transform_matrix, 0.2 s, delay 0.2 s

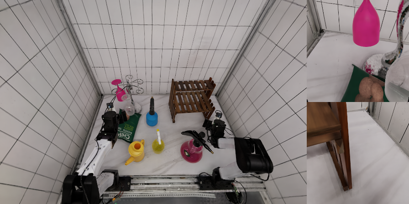R 378 -382 96, 84 -35 -41, -37 -93 4, 93. L 370 315 219, 92 14 -38, 18 -98 6, 93. Camera -117 84 894, 65 -2 -76, -1 -100 2
right matrix: 0.395 -0.365 0.843 0.378 -0.115 -0.930 -0.349 -0.382 0.911 0.041 -0.409 0.096; gripper: 0.093
left matrix: 0.360 0.178 0.916 0.370 0.125 -0.982 0.142 0.315 0.924 0.064 -0.376 0.219; gripper: 0.093

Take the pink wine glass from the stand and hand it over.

left matrix: 0.323 0.122 0.938 0.386 0.128 -0.988 0.085 0.333 0.938 0.093 -0.335 0.223
